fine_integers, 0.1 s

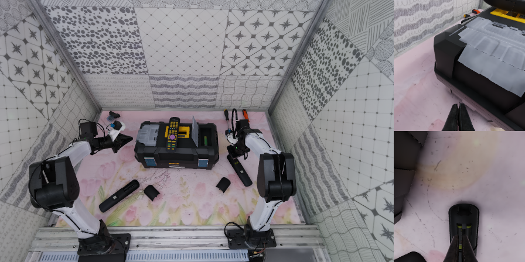R 382 -282 62, 19 9 -98, 38 -92 -1, 2. L 439 253 140, 48 -75 -45, -83 -55 4, 0. Camera -86 -51 896, 60 -4 -80, -3 -100 2
38158,-28197,6249,-30177,-5952,-3177,233,43867,25310,13981,20416,-10622,12318,0

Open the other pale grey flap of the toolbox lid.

37914,-28393,7215,-30218,-5838,-3504,196,43623,24201,14999,19163,-11269,12587,0
